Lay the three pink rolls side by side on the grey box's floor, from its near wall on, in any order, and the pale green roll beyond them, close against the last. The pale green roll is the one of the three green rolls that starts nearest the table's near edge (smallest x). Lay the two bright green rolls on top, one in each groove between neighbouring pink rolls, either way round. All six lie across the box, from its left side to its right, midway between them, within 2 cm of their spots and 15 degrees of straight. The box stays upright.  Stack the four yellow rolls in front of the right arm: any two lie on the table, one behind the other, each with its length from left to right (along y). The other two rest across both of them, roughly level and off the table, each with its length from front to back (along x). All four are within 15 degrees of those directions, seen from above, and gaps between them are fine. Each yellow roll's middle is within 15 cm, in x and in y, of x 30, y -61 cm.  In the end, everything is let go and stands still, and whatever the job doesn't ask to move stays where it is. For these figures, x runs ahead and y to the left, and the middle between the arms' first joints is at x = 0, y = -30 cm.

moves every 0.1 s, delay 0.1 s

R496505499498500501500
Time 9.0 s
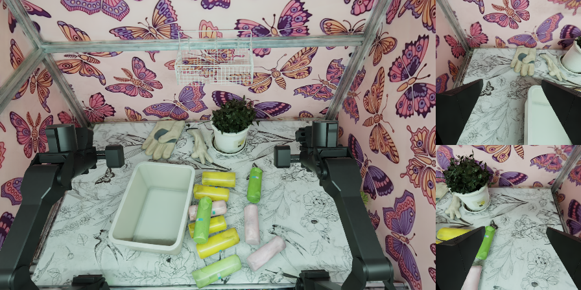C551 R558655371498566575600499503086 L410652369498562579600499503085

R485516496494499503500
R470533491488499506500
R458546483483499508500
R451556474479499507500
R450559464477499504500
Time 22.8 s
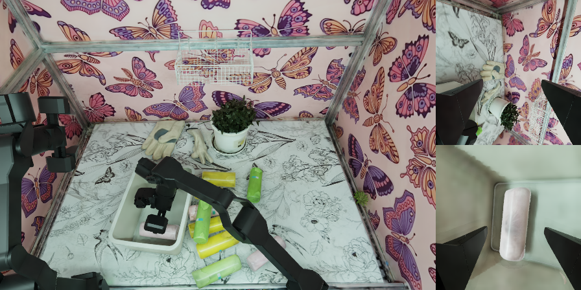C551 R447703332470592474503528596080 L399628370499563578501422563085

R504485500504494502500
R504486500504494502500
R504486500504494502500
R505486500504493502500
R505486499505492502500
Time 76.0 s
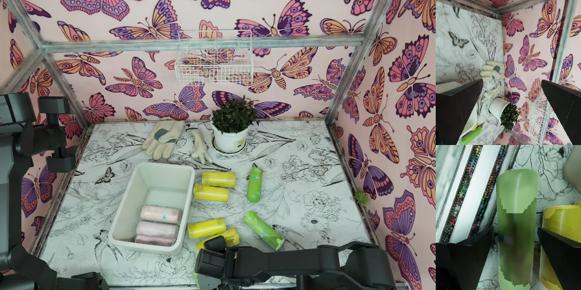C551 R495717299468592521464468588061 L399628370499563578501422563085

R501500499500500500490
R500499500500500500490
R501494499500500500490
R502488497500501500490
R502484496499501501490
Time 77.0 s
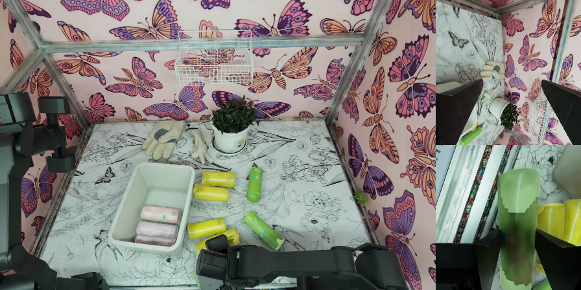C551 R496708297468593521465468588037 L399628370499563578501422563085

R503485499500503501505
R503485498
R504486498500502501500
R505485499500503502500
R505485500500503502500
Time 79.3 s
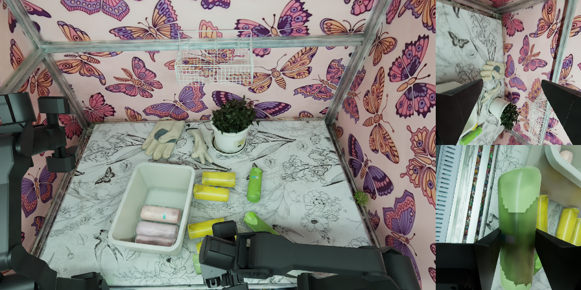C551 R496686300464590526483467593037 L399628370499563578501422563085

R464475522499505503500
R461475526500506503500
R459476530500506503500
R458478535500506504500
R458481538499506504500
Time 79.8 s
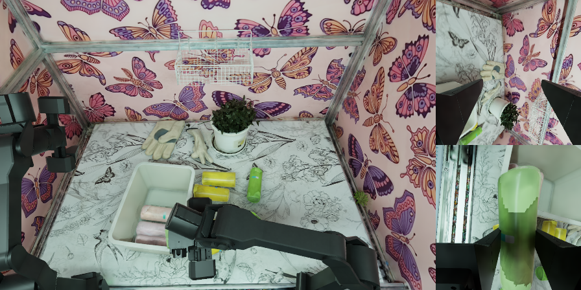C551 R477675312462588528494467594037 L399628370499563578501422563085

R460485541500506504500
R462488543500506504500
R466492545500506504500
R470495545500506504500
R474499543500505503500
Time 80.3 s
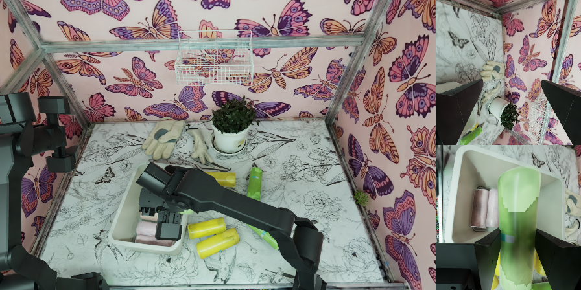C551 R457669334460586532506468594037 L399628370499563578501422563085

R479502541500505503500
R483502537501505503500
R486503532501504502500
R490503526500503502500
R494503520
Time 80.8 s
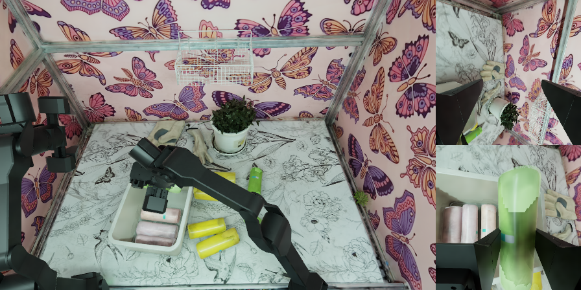C551 R448671353460584536516468593037 L399628370499563578501422563085

R496502511
R498501504
hold
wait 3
R500505502501501498500
R501511504502501496500
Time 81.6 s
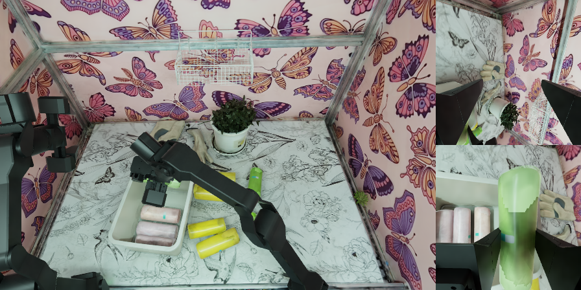C551 R447672356459584536517468593037 L399628370499563578501422563085

R500515504502501495500
R501515504502501494500
R501515504502501495500
R500515503502500495500
R500516504502501495500
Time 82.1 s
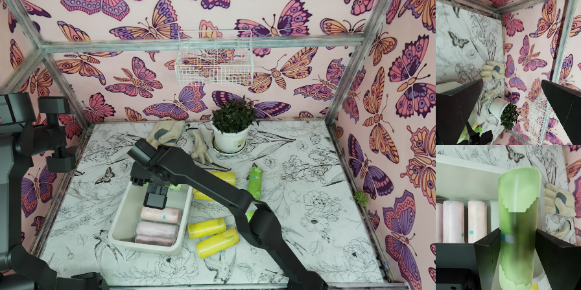C551 R447680358467586540515463592037 L399628370499563578501422563085

R500515502502501495500
R501515502502501494500
R500516501502500494500
R500515502502501495500
R501516502502501495500
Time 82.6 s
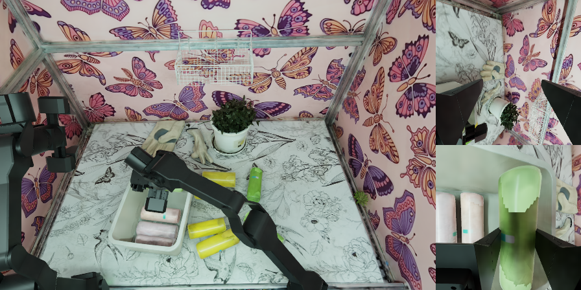C551 R447687359475587543512458590037 L399628370499563578501422563085

R501516501501501495500
R500515500501500495500
R499515501502500496500
R500516501501500497500
R500516500
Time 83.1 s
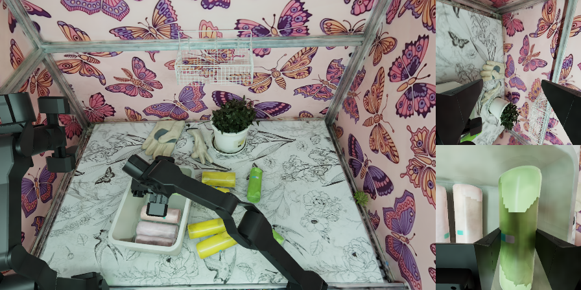C551 R448695360482587546510455589037 L399628370499563578501422563085

R500515500
R500515500
R499515499
R499515499
R500515500
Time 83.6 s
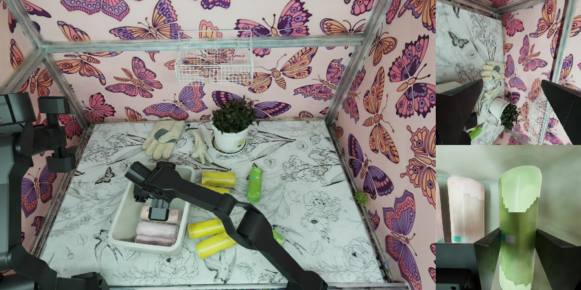C551 R448702360482587545509456589037 L399628370499563578501422563085

R500514501
R499514500
R500515499
R500516499
R500512497
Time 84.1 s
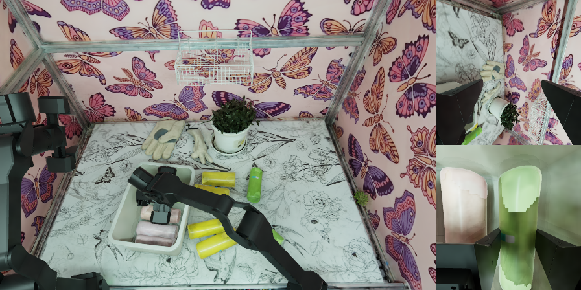C551 R448709360482587546510455589037 L399628370499563578501422563085

R499506495
R499503491
R499501489
R499500488
R500502493
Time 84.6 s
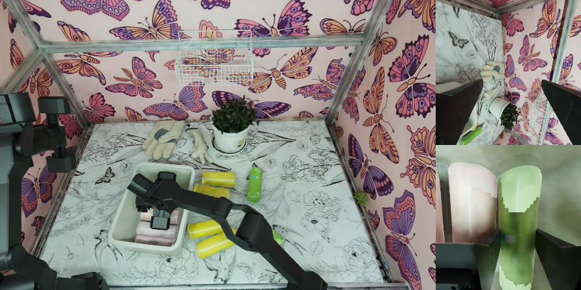C551 R447711356482587546509455589037 L399628370499563578501422563085

R500504498
R500503500500501500515
R500501499500500500515
R500501499500500500510
R501502498
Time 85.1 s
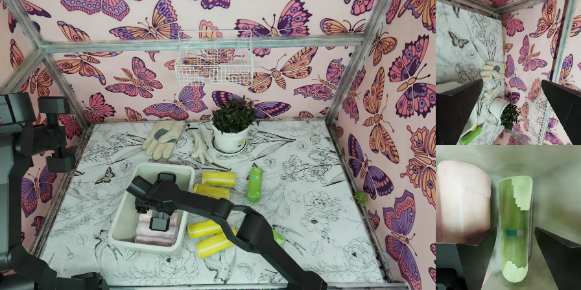C551 R447711356482586547510454588053 L399628370499563578501422563085

R501496498
R501490497
R500486496
R499483496
R499484496
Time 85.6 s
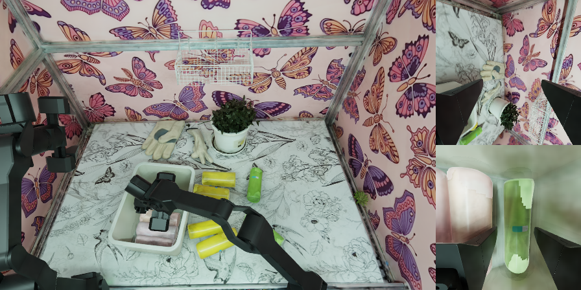C551 R447708354483587546509455589052 L399628370499563578501422563085

R500487497
R500492498
R500497499
hold
hold
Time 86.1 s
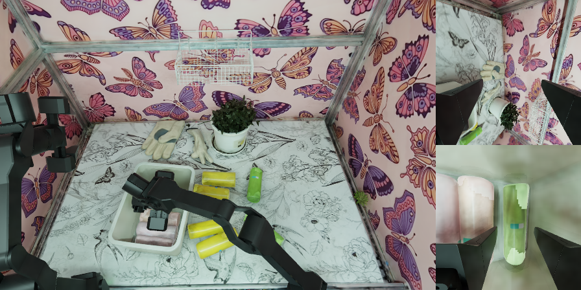C551 R447704353482587546509455589052 L399628370499563578501422563085

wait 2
R500499506501500499495
R501501513502501498495
R501500515502501498490
R502502515502501497490
R501501515502501497495
R501501515502501497490
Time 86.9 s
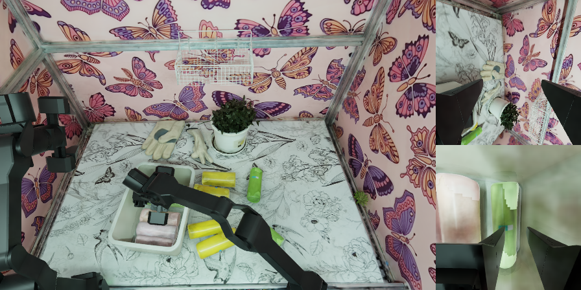C551 R447704359485586549510452587033 L399628370499563578501422563085

R501503514502501498490
R502507513502501498490
R501511509502501499492
R500512505501501499490
R499509497500500499495
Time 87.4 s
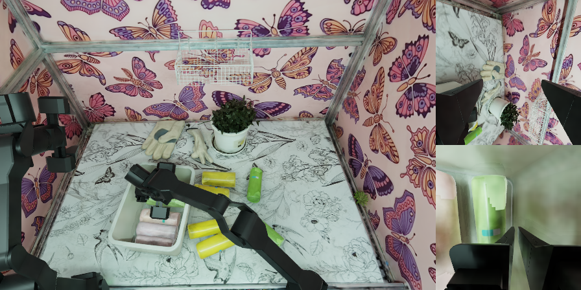C551 R448708365489585552510449586010 L399628370499563578501422563085

R498506488500499499495
R498503485500500500495
R498502485
R499502489
R501496493
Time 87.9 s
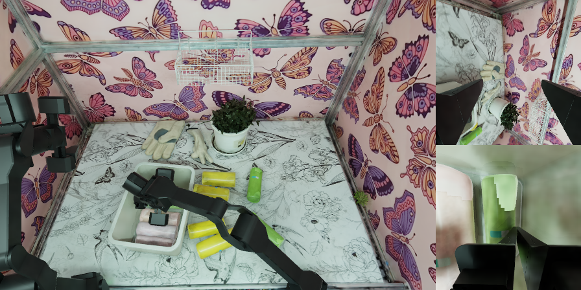C551 R447709360489585552510449585000 L399628370499563578501422563085

R502489495
R502486496499501501500
R502485497
R502485496500502501500
R502486496
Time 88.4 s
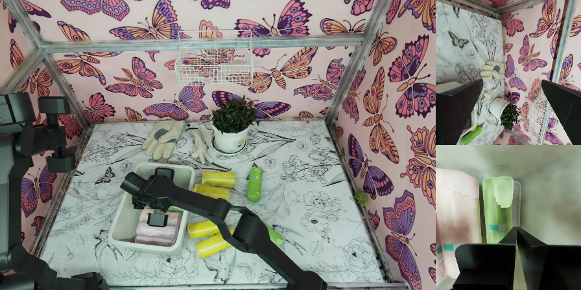C551 R448704358490585551511450586000 L399628370499563578501422563085

R502486496499503502540
R504485497499504502540
R505486497499504502540
R504485497499504503540
R504485498499504503531
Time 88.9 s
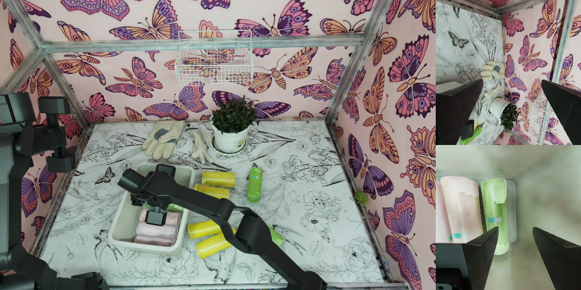C551 R450697356490585551517451585054 L399628370499563578501422563085

R504486497499505503520
R506486498499506503500
R507487498499507504500
R506486498499506504500
R507487499498506504500
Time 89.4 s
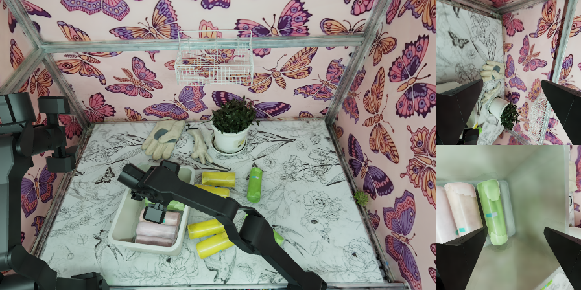C551 R452690355490585551528453584080 L399628370499563578501422563085

R507486498498507504500
R508487499498508504500
R507487499498509505500
R508488499498509505500
R508488499498509506500
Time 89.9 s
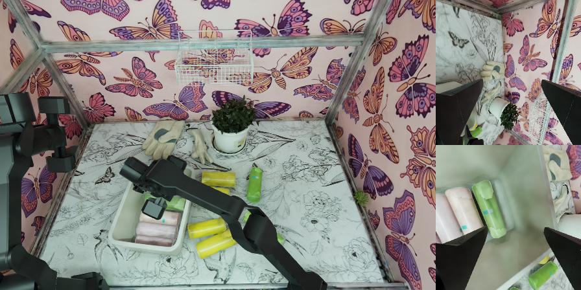C551 R456683355491586550545459579080 L399628370499563578501422563085

R509488500498510506500
R509488500498510506500
R510488501498511506500
R511488501498511506500
R510489501498512507500
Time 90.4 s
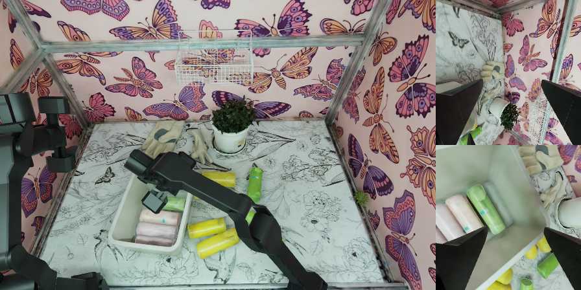C551 R461677355492587549560465572080 L399628370499563578501422563085

R510489501497512507500
R510490501497513507500
R510490501497513508500
R510490501497514508500
R511490501497514508500
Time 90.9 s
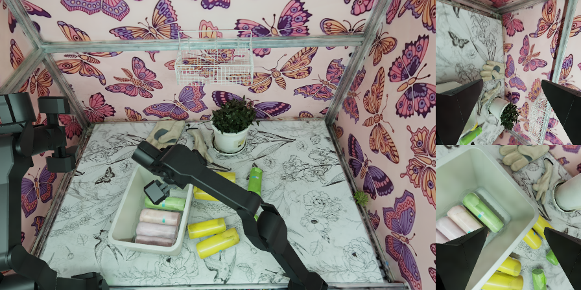C551 R466672356491588547580478556080 L399628370499563578501422563085

R512490502497515508500
R508492502498511506500
R505495501499507504500
R502497500499503502500
hold
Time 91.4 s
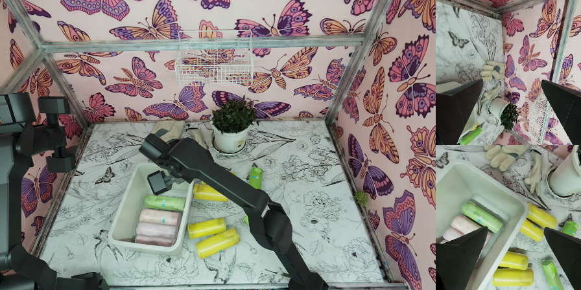C551 R470669357492588546590487542080 L399628370499563578501422563085

hold
hold
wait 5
R502501502
R510506508499503500500
R521514516497507499500
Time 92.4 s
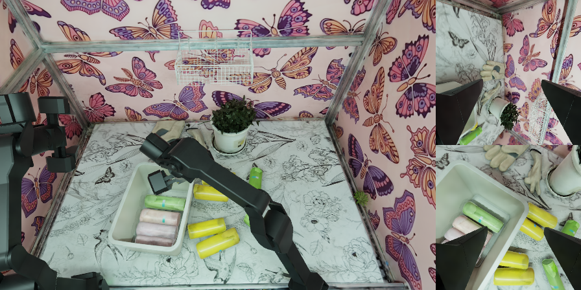C551 R471669357492589546590488541080 L399628370499563578501422563085

R531520523495510500500
R540525527494512500500
R548529527493515501500
R556532525492516501500
R560535520492517502500
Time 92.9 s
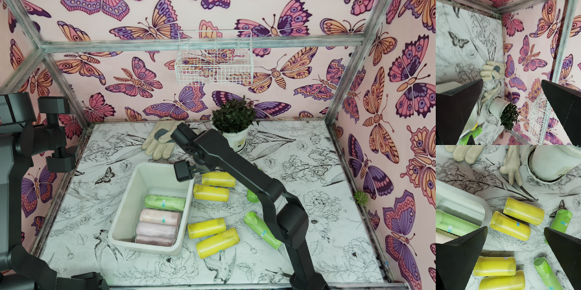C551 R490680369500592538597491523080 L399628370499563578501422563085

R562536515493517503500
R561535508493516503500
R557533502493515503500
R550529497494514503500
R542525494495512503500
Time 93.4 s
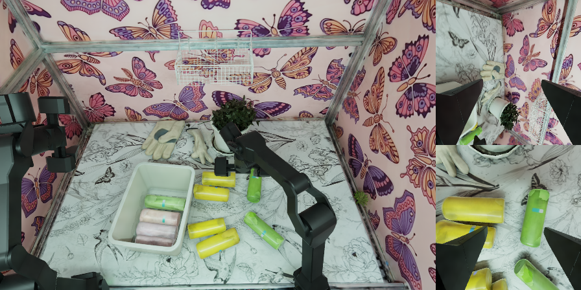C551 R520696374504597526600497495080 L399628370499563578501422563085

R532518494497509502500
R518512495498505501500
R507505498
hold
hold
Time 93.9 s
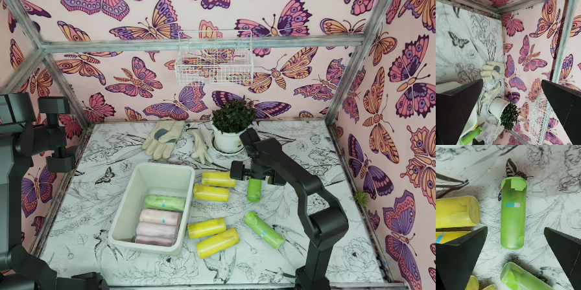C551 R531702372505598521599498484080 L399628370499563578501422563085

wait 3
R500506501500500500495
R499512502500501500495
R500515503500501500492
R500516503
R500515502
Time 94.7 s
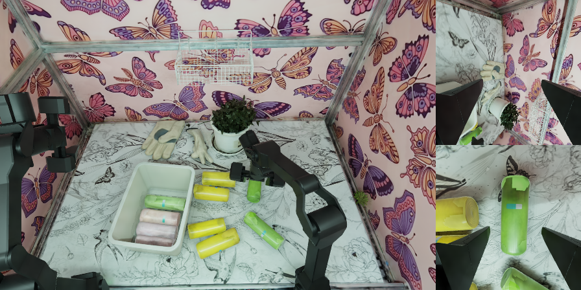C551 R530707373505597522599499484064 L399628370499563578501422563085

R501515503500500500505
R500515503
R501516503
R500513503
R500511502
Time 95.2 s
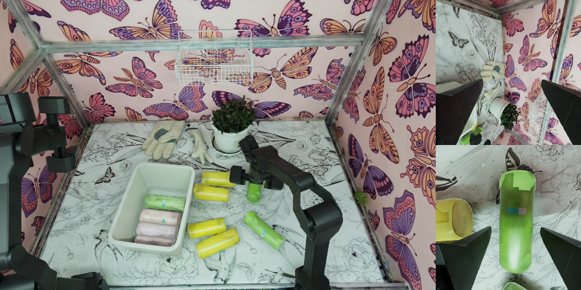C551 R531714374505597522599499483069 L399628370499563578501422563085

R501508501
R501506500
R501504500499501500495
R500503500499501500495
R501501500500500500490
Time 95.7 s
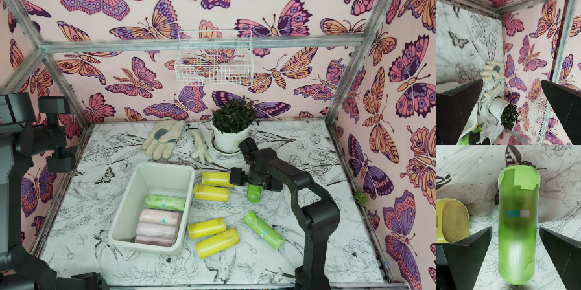C551 R531717375505598521599499483061 L399628370499563578501422563085

R501500500500500500490
R501500500500500500495
R500499500500500500490
R500494500500499500490
R499487499500499500490
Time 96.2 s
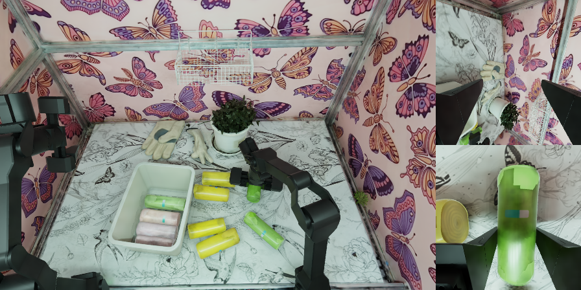C551 R531717374505598521598499483044 L399628370499563578501422563085

R499484499500499500490
R499484500500499500495
R500485500500499500490
R499485500501499500495
R498486498501498501495
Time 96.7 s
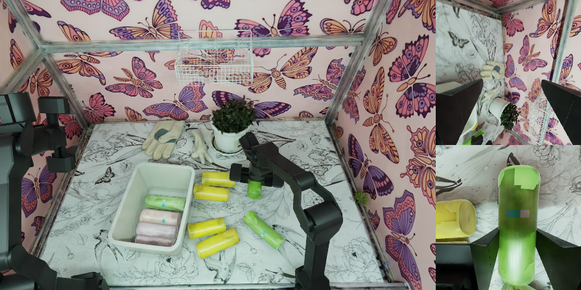C551 R530709374504598521599499484040 L399628370499563578501422563085

R498485498500497501490
R498484499500496501495
R498485499500496501495
R497486498500496501495
R497485498500497500505
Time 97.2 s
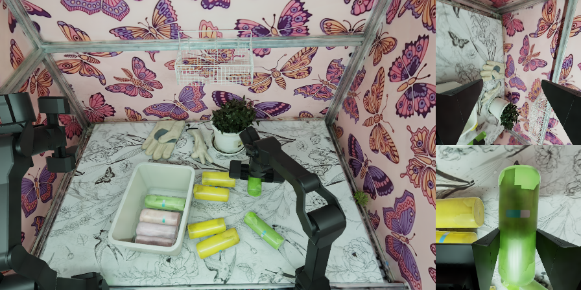C551 R529703374502598521599501490039 L399628370499563578501422563085

R496484498501496501500
R496485497501495501500
R495486497501494501500
R495486497500494501500
R495485497500494502500
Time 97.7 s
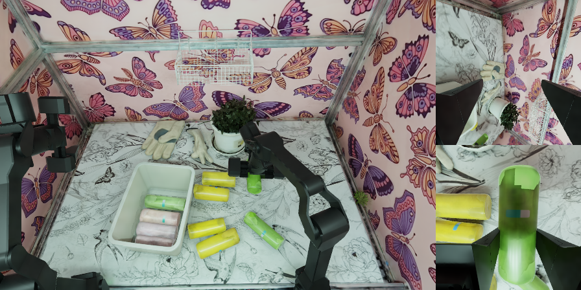C551 R527696373498598522600502497039 L399628370499563578501422563085

R495485497500494502500
R494486497501493502500
R493486497501492501500
R493487496500492501500
R493486496500492502500
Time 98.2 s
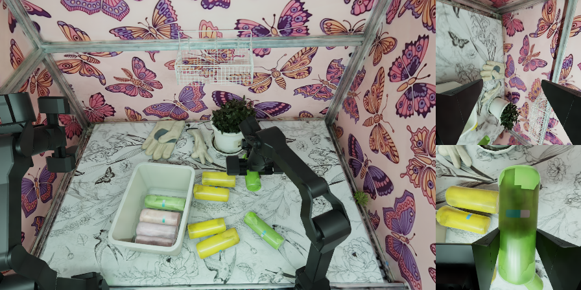C551 R524688371493597521599505511039 L399628370499563578501422563085

R493487495501492502500
R493487495501492502500
R492488495500491502500
R492488495500490502500
R491488495501490502500
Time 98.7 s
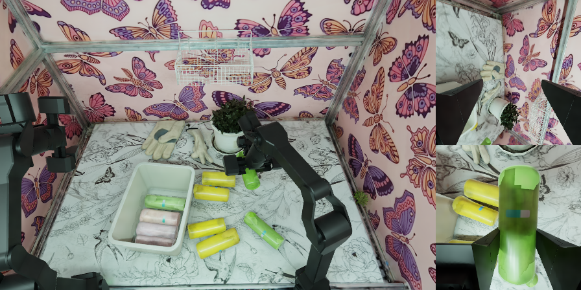C551 R520682368486597520596509525039 L399628370499563578501422563085

R494492496501493501500
R497495499500497501500
R499498500
hold
hold
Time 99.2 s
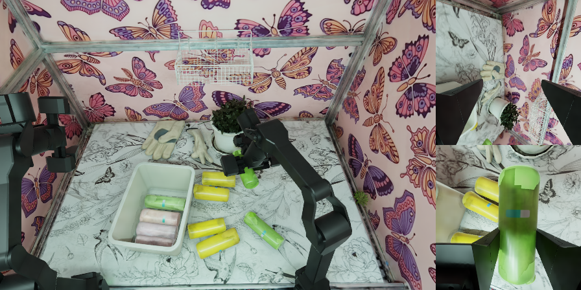C551 R518680367483597519594511531039 L399628370499563578501422563085

hold
R491498499501496501500
R466495495501485503500
R433492488502472506500
R406489475502461508500
R392488457502455510500
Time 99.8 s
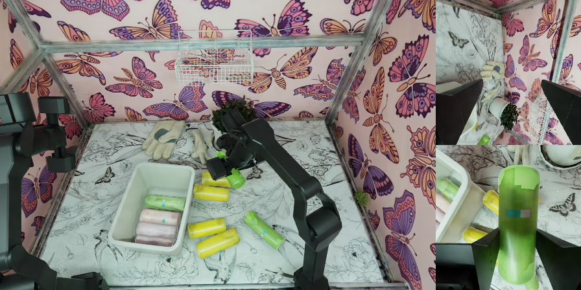C551 R500678364473595515582515555039 L399628370499563578501422563085

R389488439502452511500
R398489427502453512500
R415491423502457511500
R438494432501466509500
R465497456501479506500
